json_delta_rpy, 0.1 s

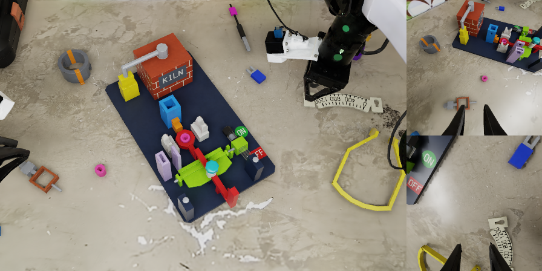R 426 -209 88, -7 15 -99, 93 -33 -12, 35. L 262 267 185, 55 -48 -68, -65 -76 1, 22. Camera 11 17 709, 46 -3 -89, -3 -100 2

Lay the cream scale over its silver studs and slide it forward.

{"right": {"position": {"x": 3.3, "y": -6.1, "z": -1.2}, "rotation": {"roll": -0.9, "pitch": -0.9, "yaw": 3.9}, "grip": 0.38}}
